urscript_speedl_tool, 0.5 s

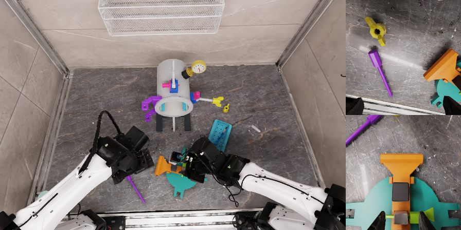R 41 760 163, -60 79 13, 22 1 98, 40. L -132 724 150, 8 100 3, 90 -8 42, 91. Camera 838, 0 89 45, 100 0 0

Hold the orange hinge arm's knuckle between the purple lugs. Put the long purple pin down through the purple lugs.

speedl(in_tool([0.000, 0.001, -0.001, 0.01, 0.00, -0.01]), a=5) # right
rq_move(143) # right
speedl(in_tool([0.034, -0.055, 0.049, 0.05, -0.13, -0.24]), a=5) # left
rq_move(0) # left
